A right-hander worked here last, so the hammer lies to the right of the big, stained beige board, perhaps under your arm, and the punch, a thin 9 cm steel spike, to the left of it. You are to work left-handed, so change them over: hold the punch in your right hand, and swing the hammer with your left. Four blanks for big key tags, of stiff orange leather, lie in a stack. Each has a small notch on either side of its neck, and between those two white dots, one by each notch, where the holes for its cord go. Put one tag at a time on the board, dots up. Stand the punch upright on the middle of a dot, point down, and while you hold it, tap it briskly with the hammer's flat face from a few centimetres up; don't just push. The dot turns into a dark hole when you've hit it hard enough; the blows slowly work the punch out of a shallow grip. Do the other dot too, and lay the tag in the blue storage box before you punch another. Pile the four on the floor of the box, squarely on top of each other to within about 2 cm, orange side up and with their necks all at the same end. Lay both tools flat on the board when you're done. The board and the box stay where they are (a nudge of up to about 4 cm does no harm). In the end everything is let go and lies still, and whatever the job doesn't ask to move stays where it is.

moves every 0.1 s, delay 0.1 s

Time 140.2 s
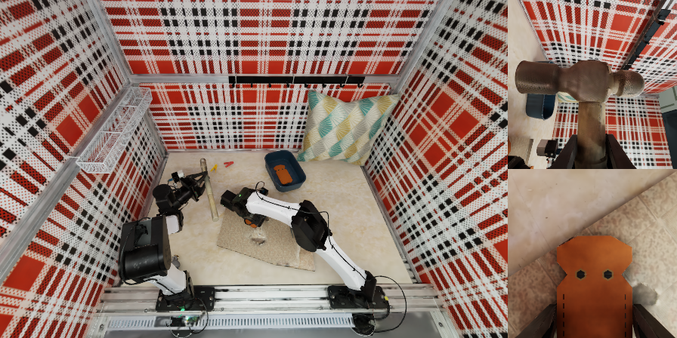C550 R507714363532589534581493442064 L453664382563499578493400505021

R520425536503480504500
R523425553505469507500
R525431563506462508500
R521444569507459508500
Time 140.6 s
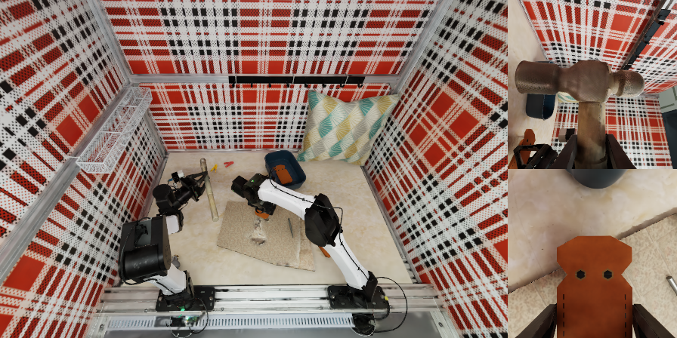C550 R519701373527590534590489459064 L453664382563499578493400505021

R514454571509458509500
R509463570511461508500
R507466568513464509500
R506466569515467509500
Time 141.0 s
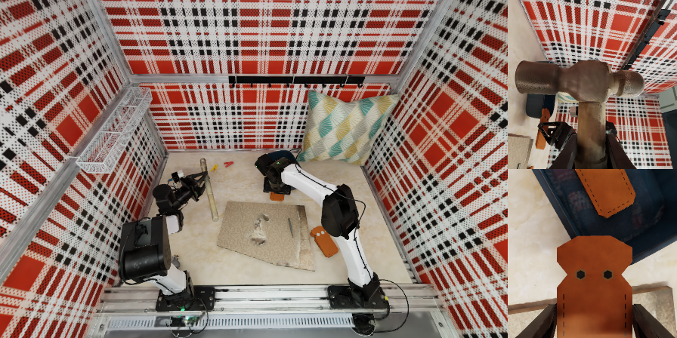C550 R531698391513592536599490489064 L453664382563499578493400505021

R507468571516470509500
R508470572516472509500
R507473575516473508500
R505481570515474507500
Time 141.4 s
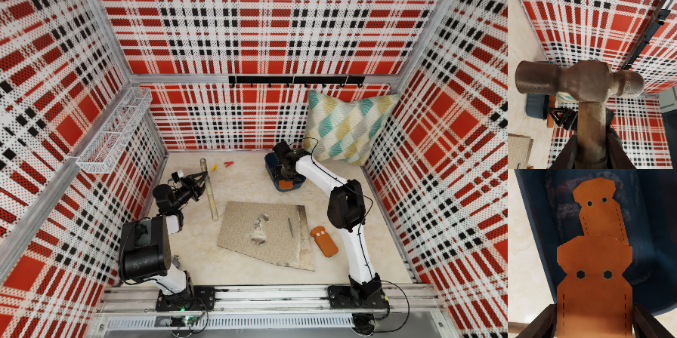C550 R540697408499592540599496511064 L453664382563499578493400505021

R504486564514476506500
R495496548512481505500
R488503536511486505500
R485507525508491504500
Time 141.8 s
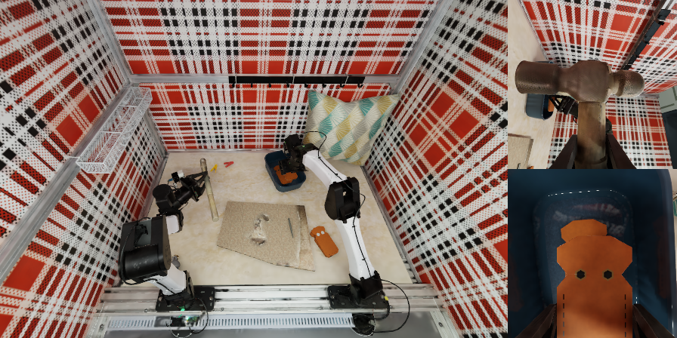C550 R546705420492592539597497525064 L453664382563499578493400505021

R482506524508493504500
R484503524508495504500
R485498523509496504500
R486492522510497505500
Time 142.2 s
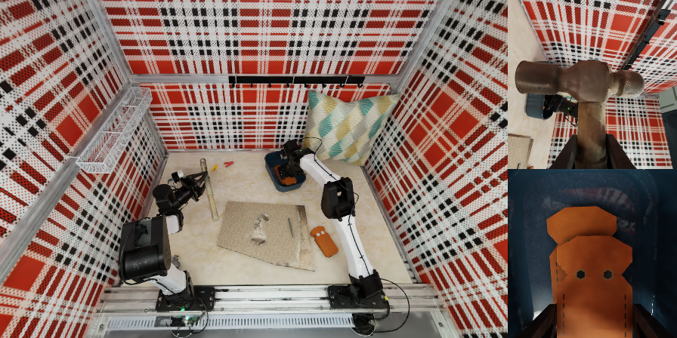C550 R545715421492594534596498529064 L453664382563499578493400505021

R487492521510497505500
R487495521510497505500
R488498519510498504500
R489498517509498504500
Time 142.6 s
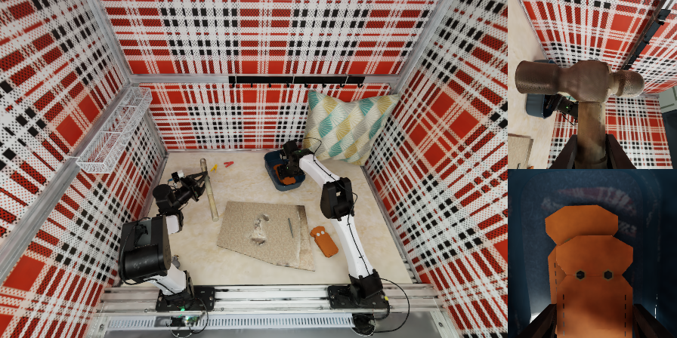C550 R544715422491593537596498529064 L453664382563499578493400505021

R490498515508498503500
R490495513507498503500
R491495512506498503500
R491495512506498503500
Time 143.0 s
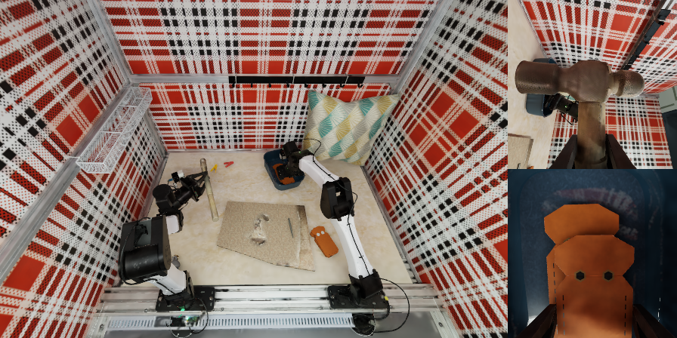C550 R544716423490592538596499529064 L453664382563499578493400505021

R491495512506498503500
R491495512506498503500
R492495512506498502500
R493495511506498502500
R494496509505499502500
R495496507504499501500
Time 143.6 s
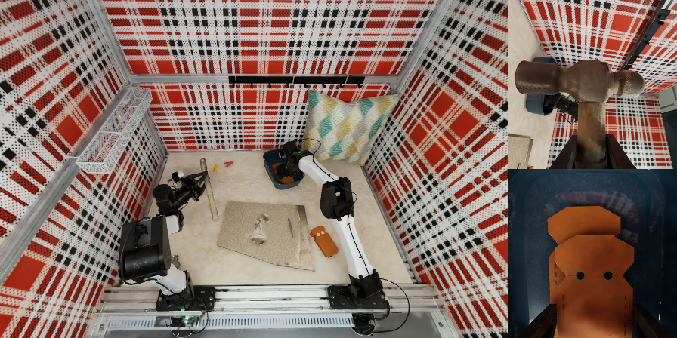C550 R543716425488591540595499530064 L453664382563499578493400505021

R496496504
R498497502
R499497501
R499497500
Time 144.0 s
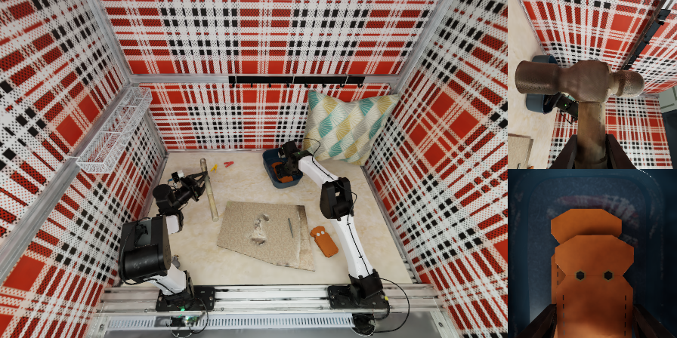C550 R542716426487590542595499531064 L453664382563499578493400505021

R499497500
R500497500
R500497500
R499497500
R500497500
R500497500
R500498500
R501498501
R501498501
R502498500
R502498500
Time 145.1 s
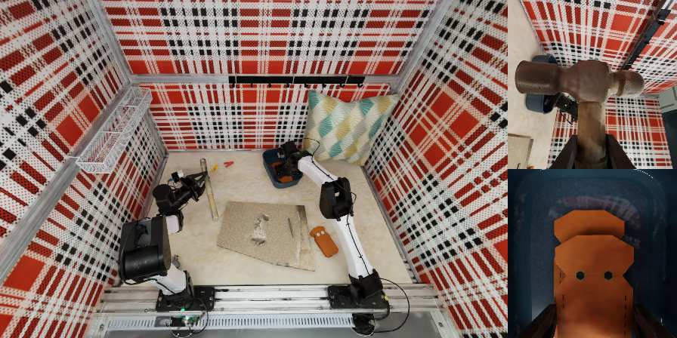C550 R541716426487590542595499531064 L453664382563499578493400505021

R502498500500500500514
R502498500500500500511
R502498500500500500506
R502498500
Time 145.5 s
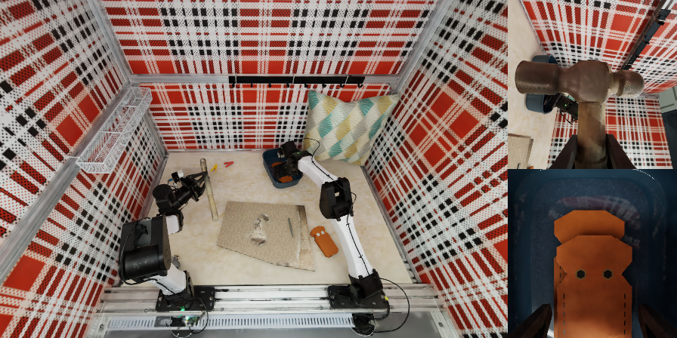C550 R541716426487590542595499531075 L453664382563499578493400505021

R502498500
R502498500
R502498500
R501498500
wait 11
R500492500
R500485500502500501500
R500468500504500501500
R499451501506500502500
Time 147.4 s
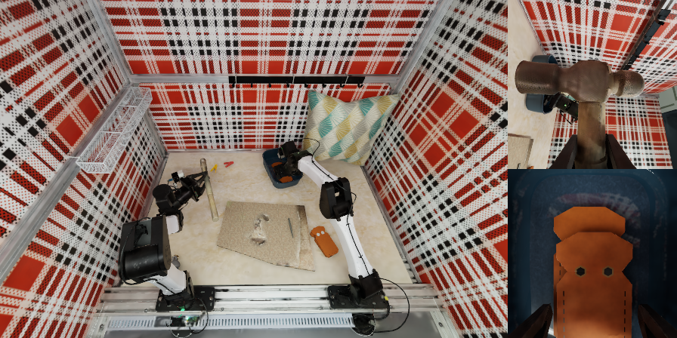C550 R542715425487590541595499532075 L453664382563499578493400505021

R502437493506500502500
R505429485505500502500
R514443463500500500500
R521464443494500498500
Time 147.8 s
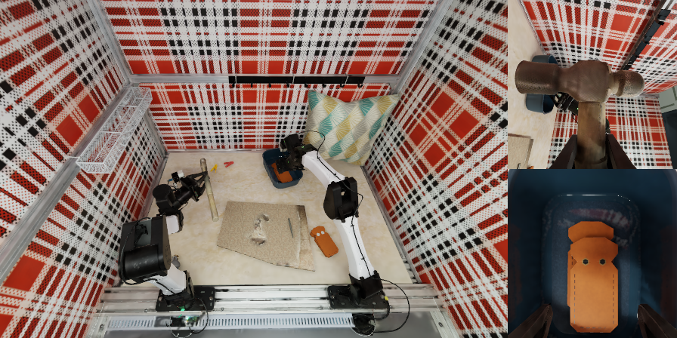C550 R543697422485588546595499532075 L453664382563499578493400505021

R527487427488499496500
R528495426487499496500
R528500425487498496500
R528501424488498496500
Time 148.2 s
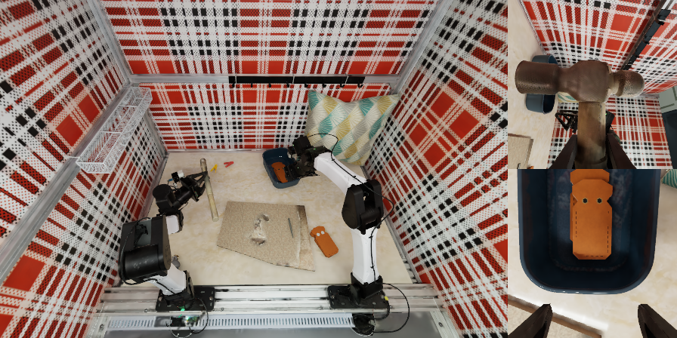C550 R552693397490594533595499533075 L453664382563499578493400505021

R529505424488498496500
R530508424488499496500
R530514425488499496500
R530518424488499496500
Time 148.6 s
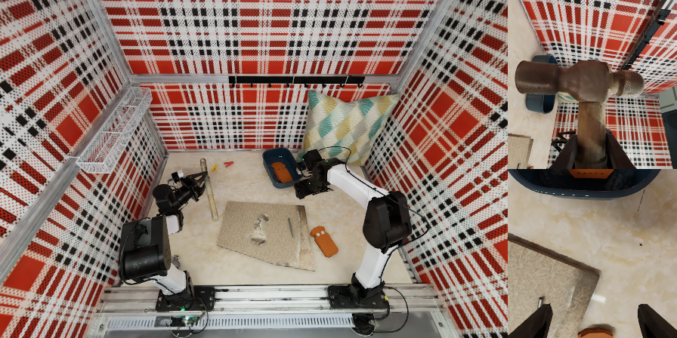C550 R562694373494597522594498534075 L453664382563499578493400505021

R530520424488499497500
R529520424488499497500
R529520425488498497500
R528520425487498496500
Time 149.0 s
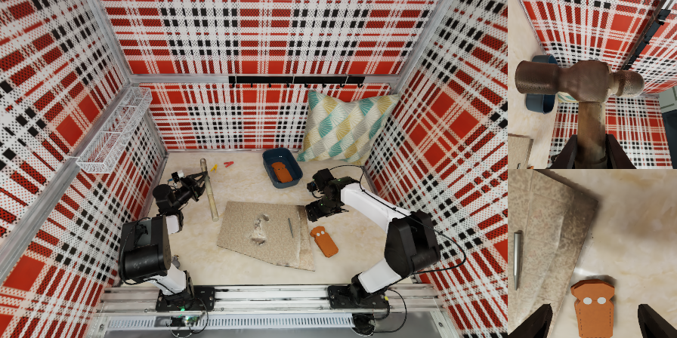C550 R572700349497599511594499535075 L453664382563499578493400505021

R523517438489498497500
R518513452490499497500
R511508471493499498500
R506506483495500499500
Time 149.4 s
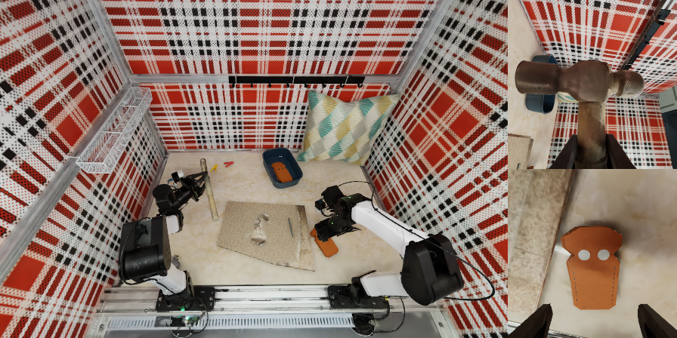C550 R577703334500600504593499537075 L453664382563499578493400505021

R504505489496500499500
R503504491496500499500
R503504491496500499500
R503504491497500499500
R503504492497500499500
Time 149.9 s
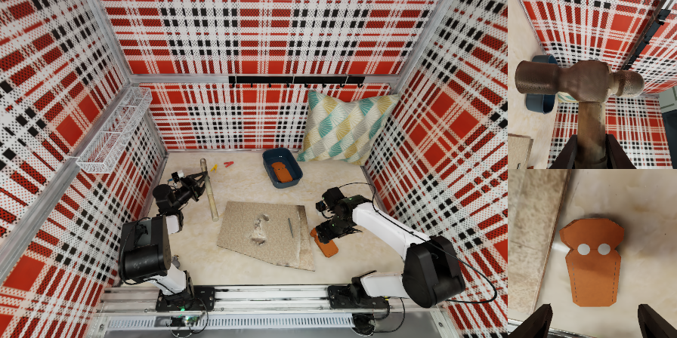C550 R578704333500600503593499537075 L453664382563499578493400505021

R502502494
R501500498
hold
hold
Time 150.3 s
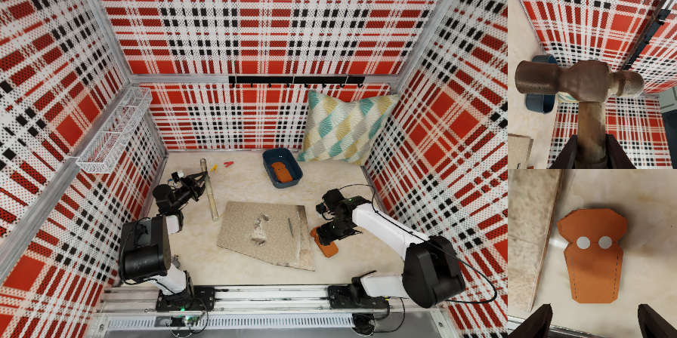C550 R578704331501600500593499537075 L453664382563499578493400505021

hold
R496496509502500501500
R493493518503501501500
R485484540507501503500
R477477560511502504500
R472474571513502505500
